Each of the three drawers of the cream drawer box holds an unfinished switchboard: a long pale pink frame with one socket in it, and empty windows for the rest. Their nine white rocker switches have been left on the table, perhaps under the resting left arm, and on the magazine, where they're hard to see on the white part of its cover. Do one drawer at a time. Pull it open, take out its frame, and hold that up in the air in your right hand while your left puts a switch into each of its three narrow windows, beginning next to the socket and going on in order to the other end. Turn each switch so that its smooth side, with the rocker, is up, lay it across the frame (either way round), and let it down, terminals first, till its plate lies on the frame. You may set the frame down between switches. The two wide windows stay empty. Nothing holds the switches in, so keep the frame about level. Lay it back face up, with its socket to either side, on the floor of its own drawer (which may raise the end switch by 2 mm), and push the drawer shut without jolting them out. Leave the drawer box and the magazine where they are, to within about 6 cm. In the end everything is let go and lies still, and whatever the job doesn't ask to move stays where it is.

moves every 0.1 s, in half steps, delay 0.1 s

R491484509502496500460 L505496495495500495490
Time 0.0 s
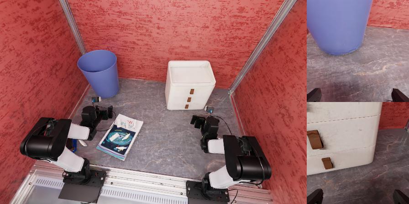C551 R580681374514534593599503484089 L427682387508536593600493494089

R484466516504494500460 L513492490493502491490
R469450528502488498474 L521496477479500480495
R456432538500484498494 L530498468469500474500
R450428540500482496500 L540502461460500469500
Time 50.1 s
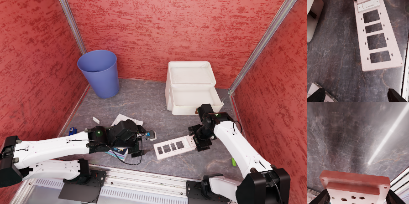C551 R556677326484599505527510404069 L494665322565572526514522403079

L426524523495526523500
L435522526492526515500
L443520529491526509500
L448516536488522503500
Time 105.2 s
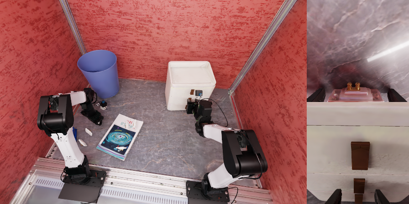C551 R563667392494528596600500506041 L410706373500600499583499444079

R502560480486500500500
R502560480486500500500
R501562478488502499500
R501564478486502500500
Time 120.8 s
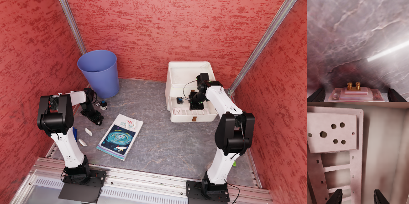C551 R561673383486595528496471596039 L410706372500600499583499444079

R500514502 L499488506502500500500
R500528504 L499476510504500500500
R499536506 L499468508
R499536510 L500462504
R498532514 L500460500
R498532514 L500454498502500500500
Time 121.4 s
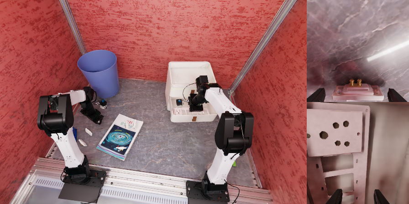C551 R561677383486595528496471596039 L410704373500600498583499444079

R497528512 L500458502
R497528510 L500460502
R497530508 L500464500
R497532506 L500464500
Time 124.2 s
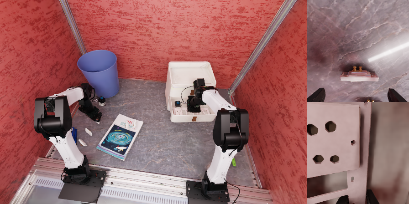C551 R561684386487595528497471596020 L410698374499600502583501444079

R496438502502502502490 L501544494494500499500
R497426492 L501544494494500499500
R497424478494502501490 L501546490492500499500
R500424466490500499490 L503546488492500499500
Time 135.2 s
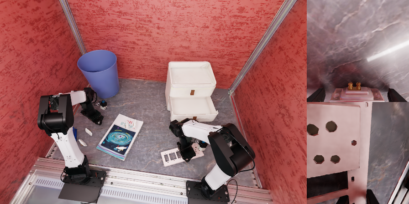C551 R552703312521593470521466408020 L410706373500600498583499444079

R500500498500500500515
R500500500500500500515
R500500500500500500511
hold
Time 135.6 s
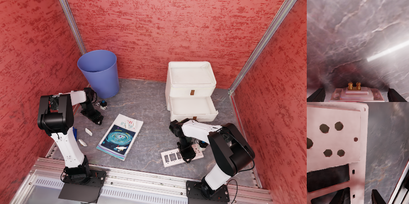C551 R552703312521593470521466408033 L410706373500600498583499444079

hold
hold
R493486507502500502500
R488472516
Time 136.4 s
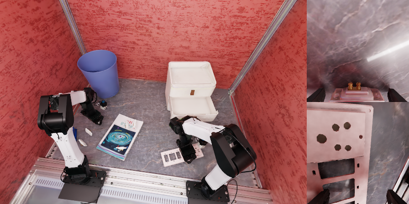C551 R551698316518595475521471407078 L410706373500600498583499444079

R544466517535488524508
R548476516537482526500
R541484521537484524500
R533486526537486524500
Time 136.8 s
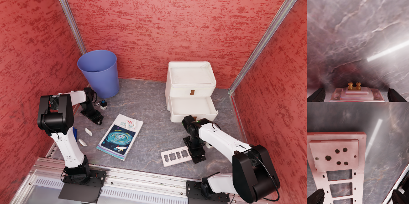C551 R561693316507599491524490403085 L410706373500600498583499444079

R521488528535488522500
R514488529533488522500
R501490526524488517500
R499490526524488515500
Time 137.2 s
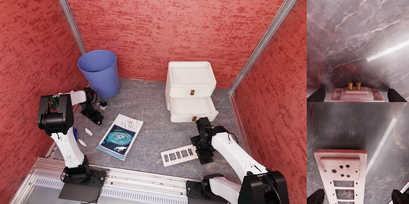C551 R566692318499600504525504403085 L410706373500600498583499444079

R499490526522490515500
R503490524524492515500
R503488526524494515500
R501488526526496515500
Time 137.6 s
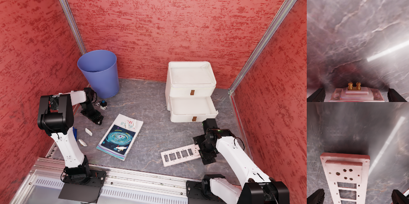C551 R568692318494599510525511404085 L410706373500600498583499444079

R501486528526498515500
R497488527522496513500
R493488525517494510500
R489490524515492506500
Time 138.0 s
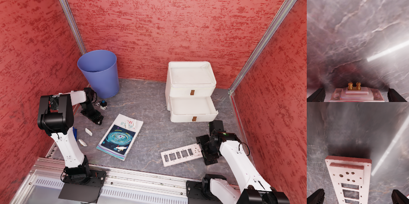C551 R570691319490598515522517404085 L410706373500600498583499444079

R490492521513494505500
R490492521513494505500
R492492519513496505500
R492492517511496505500
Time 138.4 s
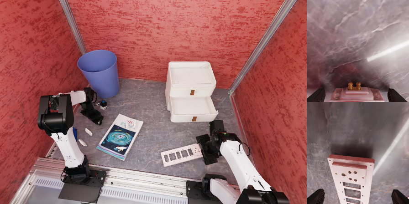C551 R569691320489598517524520405085 L410706373500600498583499444079

R495494511508498503500
R497496506
hold
hold
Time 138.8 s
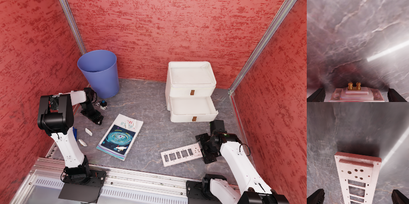C551 R568690322487597521524523406085 L410706373500600498583499444079

hold
hold
R500514500 L500500500500500500460
R500526504502500500500 L500500500500500500460
R501536506 L500500500500500500460
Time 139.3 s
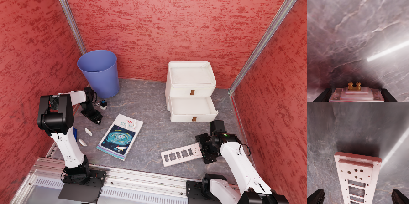C551 R568692321487597520524523406085 L410706373500600498583499444057

R501534510504502500500 L500500500500500500460
R500528514 L500500500500500500460
R500524516 L500500500500500500460
R500520516 L500492504502500500490
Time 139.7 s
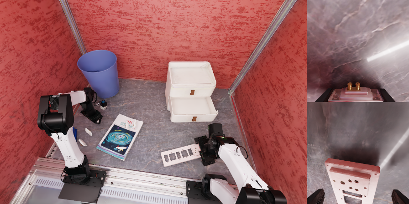C551 R568697321487597521524524406085 L410706373500600498583499444057

R498520514 L499482508504500502490
R497516512 L499474506
R497516510 L500468504
R499514508 L500464500
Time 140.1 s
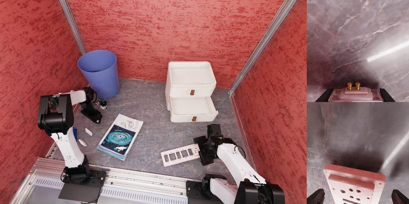C551 R568700322487597522525525406085 L410705374500600499583499444057

R499514508 L500460498502500500490
R499514506 L500454496
R499516506 L502450496502500500490
R498512504 L500458498504478500490
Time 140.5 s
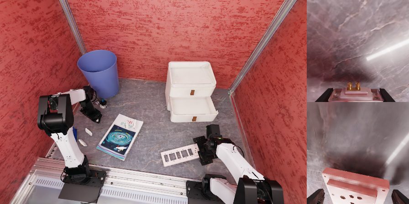C551 R568702323487597522524525406085 L410702373500600497583498444057

R500508504 L500466498504458502490
R500504504 L500474498504420502490
L500476498504390502490
L500476500504368502490
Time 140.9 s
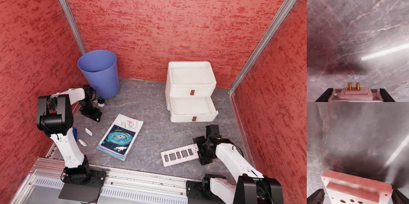C551 R568702324487596523524526406085 L410701373500600496595499469057

R500504500 L500478502504356503490
R500504500498502498468 L500478502504352503490
R500502500500502498468 L498476504506348503490
R502500500500502498483 L498478504506348503490
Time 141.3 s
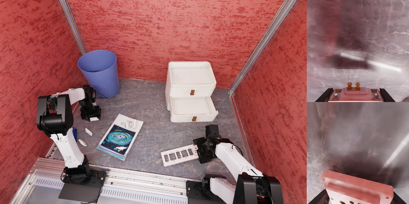C551 R567702324487596523524525406070 L410700372501600495593501536057

R504500498500502498484 L498478504506346503490
R504500498500500498484 L498478504505346505490
R504500498500500498484 L497478504505346505490
R504482503 L497478504505346505490
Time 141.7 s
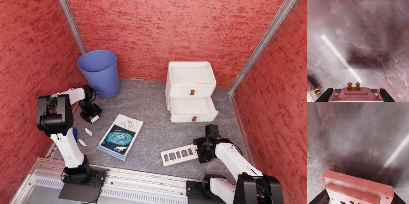C551 R567703324487597523523525406070 L410700373502600496546503589057

R505466507504500498490 L497478504505346505490
R502442504502500500490 L497478504505388505490
R500422502500500502490 L496478502504430503490
R496418500499498506490 L498486504506464503490
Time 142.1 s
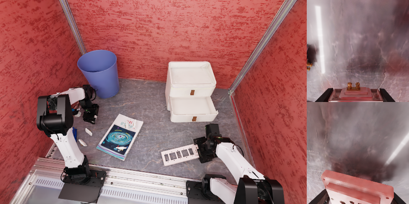C551 R568697324488597523523525406070 L410700373502600496490504599057

R495426495495498509490 L500496504504480503490
R495440491493496509490 L502504504504488503490
R493446493495496511490 L502510502504494503490
R489452495497494510490 L502518500
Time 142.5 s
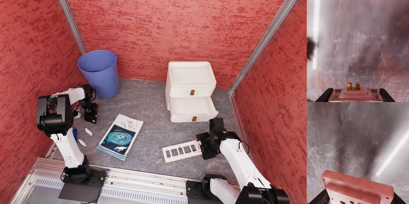C551 R569688324488597521522523405070 L410700374502600499482502598057

R490454497497494512490 L503522496
R488466497499494510490 L503518496
R488468499499496510490 L505520493
R488470501499496510490 L505524491
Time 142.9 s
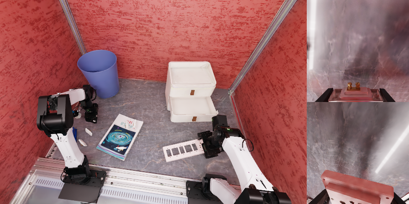C551 R569684323486597519522522405070 L410702375502600501482500598057

R488466503501496510490 L507524489
R491464507503496510490 L505520489
R491466505503496510490 L503514490
R490466503501496510490 L503510490
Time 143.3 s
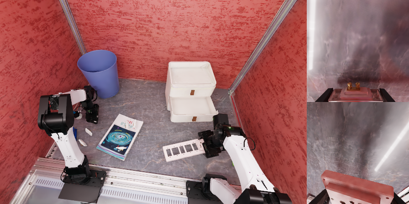C551 R569681323485597518522521405070 L411704376502600501482500598057

R489472505501496510490 L503510488
R489478505503496508490 L503510488
R489482505503496508490 L501508490
R491484505503496508490 L499506492
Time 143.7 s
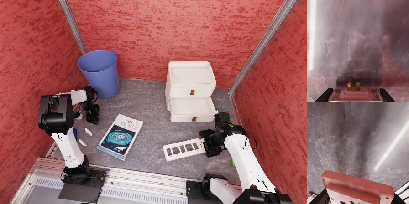C551 R569680323484597518522521405070 L411705375502600500482501598057

R491484505503496508490 L498502496
R491484507505496507490 L496502497
R491486507505498505490
R495490505
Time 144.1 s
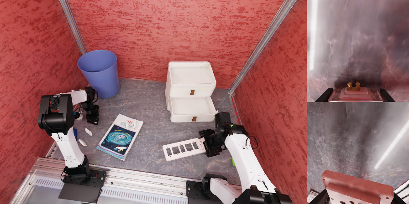C551 R568678324482597518523522405070 L411705374501600499481501598057

R496494502
hold
hold
hold
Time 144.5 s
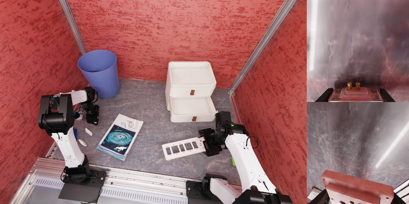C551 R567678324481596519523523405070 L411705374501600499481501598057

hold
L500500500500500500518
L500500500500500500518
L500500500500500500516
hold
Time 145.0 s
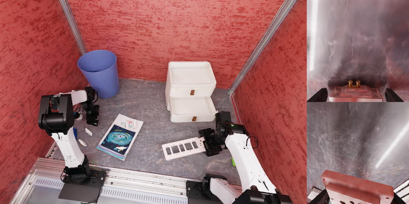C551 R567678324481596519523523405070 L411705374501600499481501598073

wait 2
L500488504
L499478510504500500500
L501470508
L501462508
L501454506502500500500
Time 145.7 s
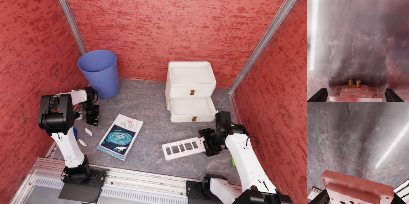C551 R567678324481596519523523405070 L411705374501600498481502598073

L501448506
L500444504
L500444500502500500500
L500450500502520500506
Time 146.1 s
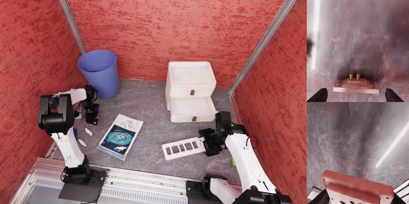C551 R567678324481596519523523405070 L411701374501600497481504598073

L500458504504542500506
L500466504504580500500
L500468504506612499500
L501468506508634499500
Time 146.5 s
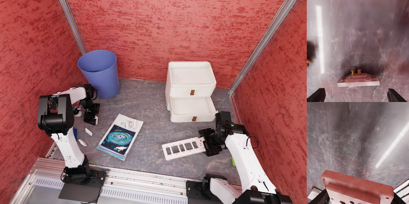C551 R567678324481596519523523405070 L411700373501600495509505599079

L501468508508646497500
L499470508508650497500
L501472508508654497500
L499472508508654497500
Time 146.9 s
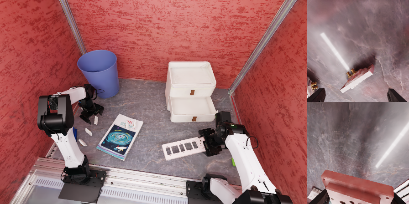C551 R567678324481596519523523405070 L411699373501600495570503571079

L499472510508656497500
L499472510508656497500
L499472510508656497500
L499472512510656497500
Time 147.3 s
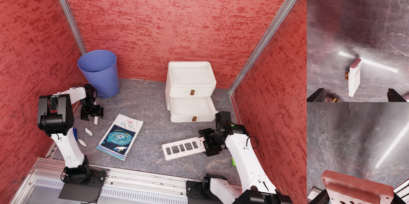C551 R567678324481596519523523405070 L411699372501600494600500506079

L499472512510656497500
L502472514510656497500
L502472514509656495500
L502472514509656495500
